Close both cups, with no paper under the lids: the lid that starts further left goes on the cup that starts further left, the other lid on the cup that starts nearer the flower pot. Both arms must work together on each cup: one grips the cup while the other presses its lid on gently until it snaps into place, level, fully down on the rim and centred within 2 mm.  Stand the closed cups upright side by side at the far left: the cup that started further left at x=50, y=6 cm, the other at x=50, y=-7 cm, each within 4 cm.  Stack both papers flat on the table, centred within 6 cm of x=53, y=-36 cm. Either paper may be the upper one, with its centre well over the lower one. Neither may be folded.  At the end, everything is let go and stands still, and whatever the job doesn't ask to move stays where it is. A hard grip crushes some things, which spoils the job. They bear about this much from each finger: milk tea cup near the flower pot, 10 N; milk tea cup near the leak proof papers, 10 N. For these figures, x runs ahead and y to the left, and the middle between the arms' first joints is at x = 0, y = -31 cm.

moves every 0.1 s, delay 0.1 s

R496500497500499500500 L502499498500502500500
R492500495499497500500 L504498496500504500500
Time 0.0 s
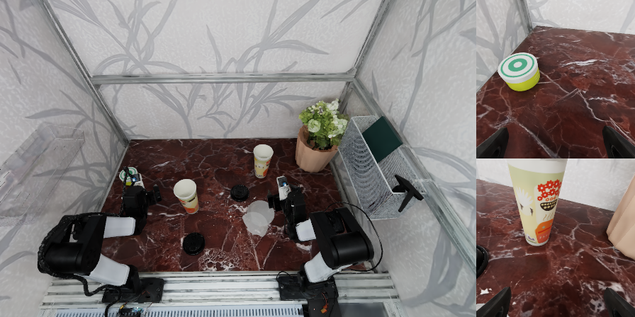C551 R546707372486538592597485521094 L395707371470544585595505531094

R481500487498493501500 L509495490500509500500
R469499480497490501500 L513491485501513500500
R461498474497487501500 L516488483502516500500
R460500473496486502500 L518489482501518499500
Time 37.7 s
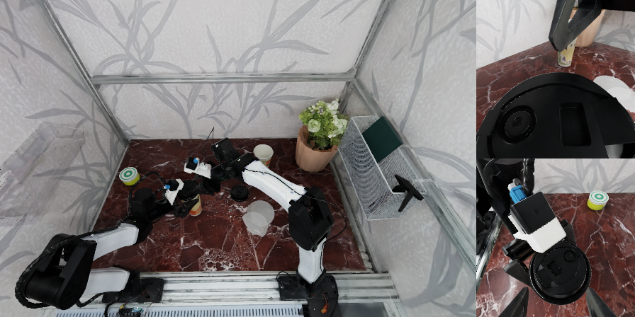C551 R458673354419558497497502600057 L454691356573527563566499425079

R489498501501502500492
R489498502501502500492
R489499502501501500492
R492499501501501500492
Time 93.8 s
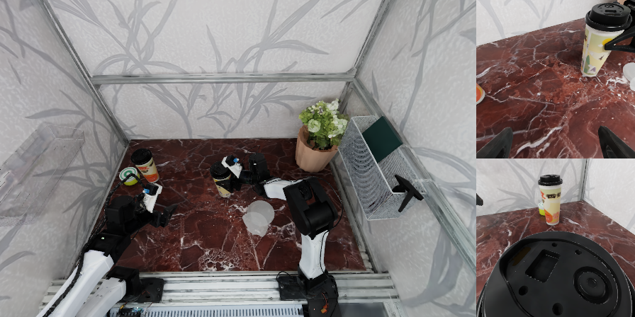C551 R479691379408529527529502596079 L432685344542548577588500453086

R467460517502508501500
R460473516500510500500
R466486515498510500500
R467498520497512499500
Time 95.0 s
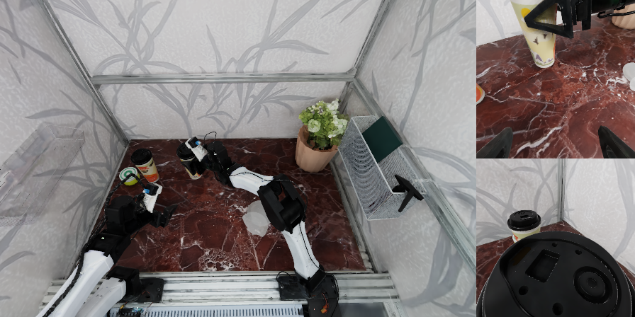C551 R444678394417525550551499586079 L432685344542548577588500453086

R468507520498513499500
R469506520498513499500
R476504517498511499500
R479507513498510498500
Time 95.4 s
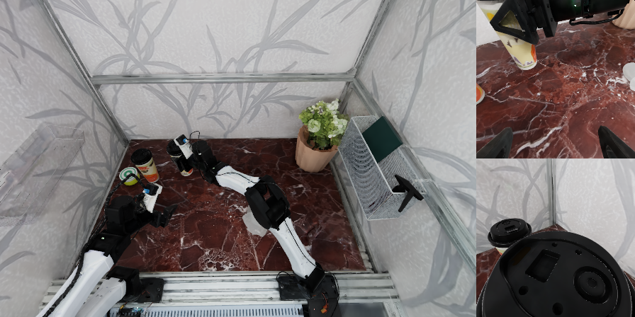C551 R433680400422525558559499580079 L432685344542548577588500453086

R483509511498509498500
R484508511498508499500
R488512507498506498500
R491514504498505498500
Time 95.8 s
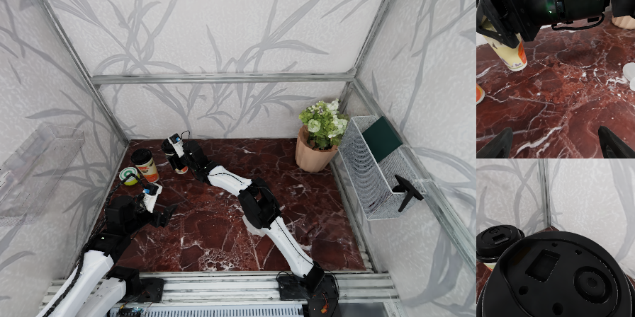C551 R427681404426526563565500576079 L432685344542548577588500453086

R494513502499504499500
R494511502499503499500
R494506501
R495504501
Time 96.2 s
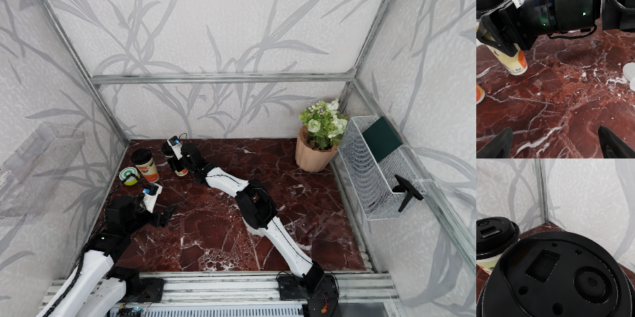C551 R426686405429528564567500575079 L432685344542548577588500453086

R495504499
R496505499
R496506499
R496506499
R496505499
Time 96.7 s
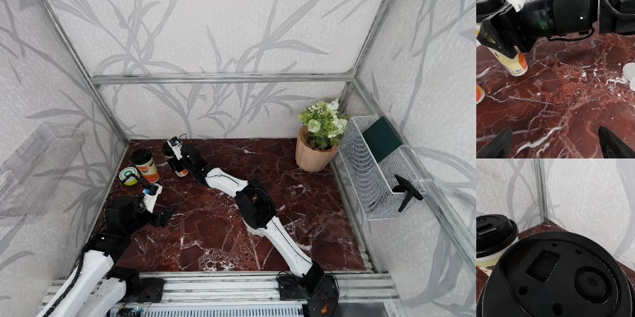C551 R426687405429529564567500574079 L432685344542548577588500453086

R496504499
R496504499
R496503498
R497501499
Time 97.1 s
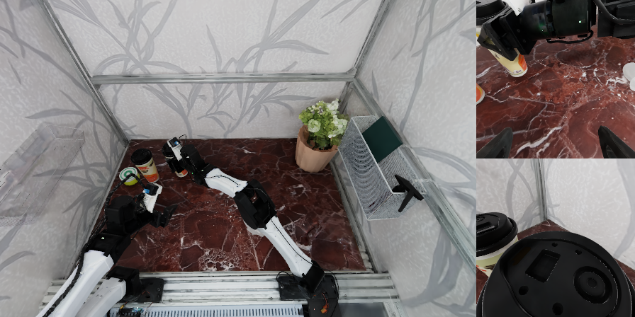C551 R426689405429529565567500574079 L432685344542548577588500453086

R498497500
R500496501
R501496502
R500496501
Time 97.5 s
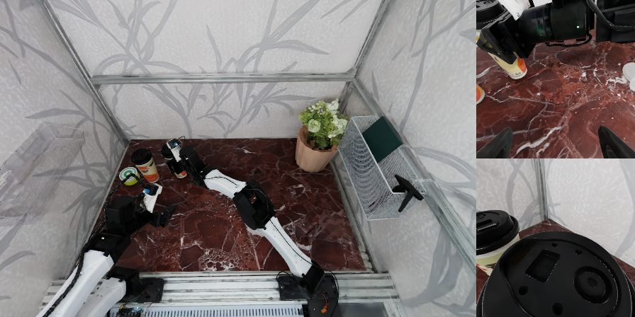C551 R425690404429529565568500574079 L432685344542548577588500453086

R500497501
R500497501
R500497501
R500497501
R500498501
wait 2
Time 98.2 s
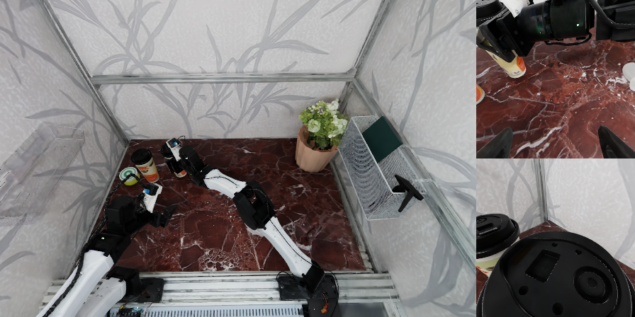C551 R425688405429528565568500574079 L432685344542548577588500453086

R501502500
R501502500
R501502500
R501506500500500500500
R501509500501500501500
R501515500
R501522500501500501500
R501524500501500501500
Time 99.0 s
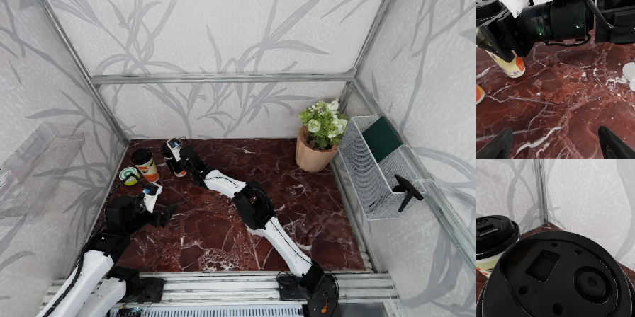C551 R425689405429526565568500574079 L432685344542548577588500453086

R501523500
R502515500
R502507500
R502502500501500501516
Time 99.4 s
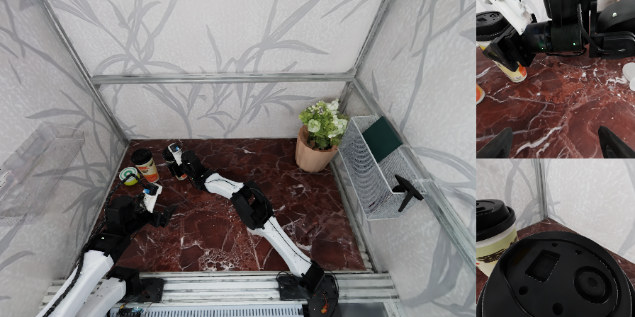C551 R425695405429526565568500574079 L432685344542548577588500453086

R501502499501500501516
R502504499500500500509
R502505499
R502502500
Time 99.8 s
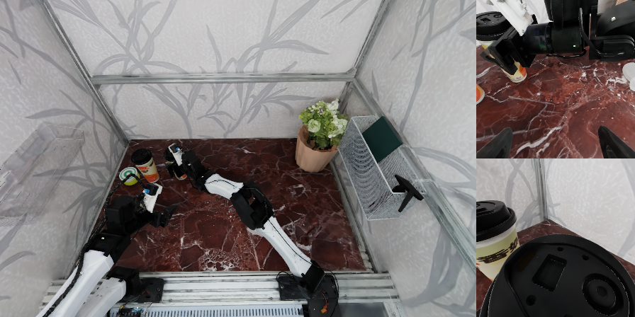C551 R425695405429524566568500574094 L432685344542548577588500453086

hold
hold
R500498499
R501498497
R503497496
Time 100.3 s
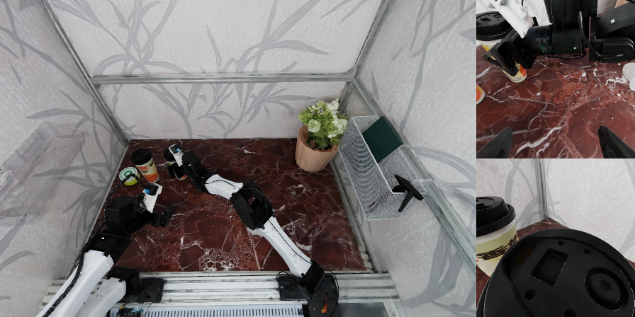C551 R425696404429525566568500574094 L432685344542548577588500453086

R509495491
R514487487
R519476482503500503500
R520460482505500506500
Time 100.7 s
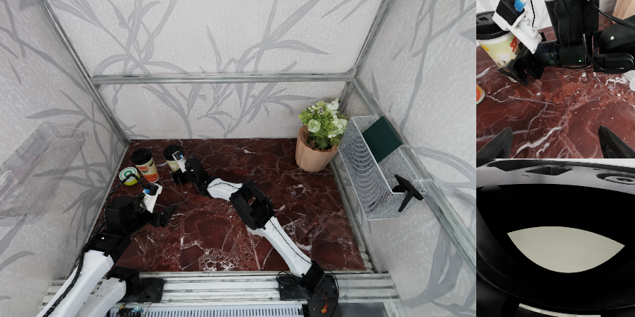C551 R429707401430532564568500574094 L432685344542548577588500453086

R523449479507500508500
R525447477507500508500
R518453483507500507500
R520458484505500505500
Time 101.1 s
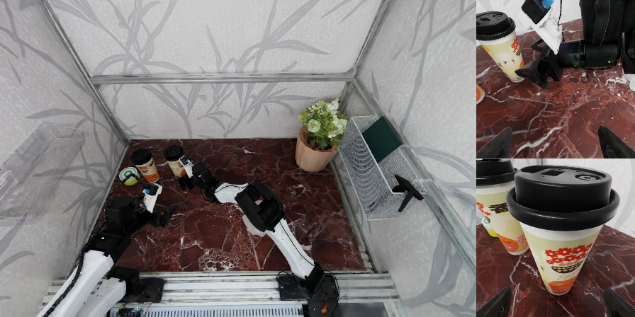C551 R438703393430531564568500574094 L432685344542548577588500453086

R525464483503500503500
R533470478500500501500
R535471479499500500500
R537473483499500499500
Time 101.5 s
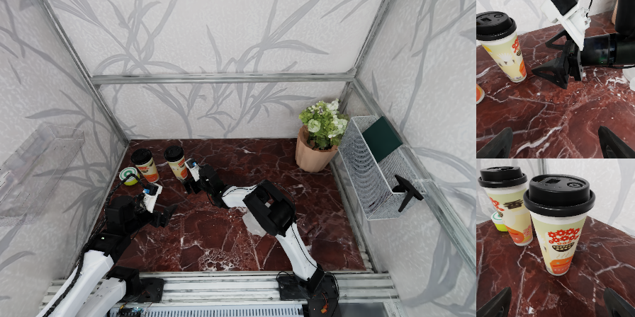C551 R447699385431533564568500574094 L432685344542548577588500453086

R538480483497499497500
R528486487497499497500
R528493485496498495500
R531499482494498493500
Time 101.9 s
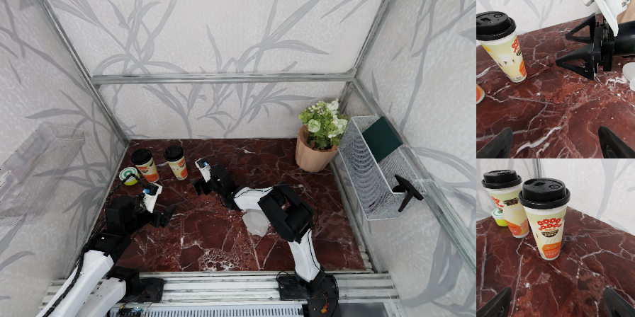C551 R458695382432536565569500572094 L432685344542548577588500453086

R538503477493497491500
R531498483495498493500
R530497483495497494500
R532500481494497493500
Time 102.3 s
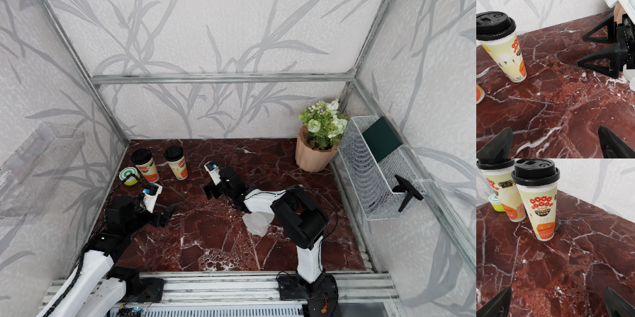C551 R469696377435544562570500572094 L432685344542548577588500453086

R538505477492497491500
R531502482494497492500
R530502481494497492500
R532505478493496492500
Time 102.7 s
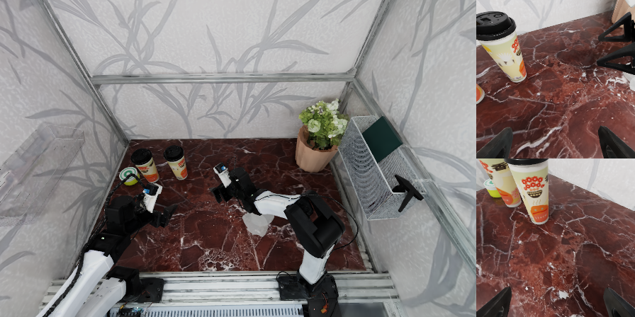C551 R480698373438551560570500572094 L432685344542548577588500453086

R539509474491496491500
R532505480493497492500
R531505479493496492500
R533507477492496492500
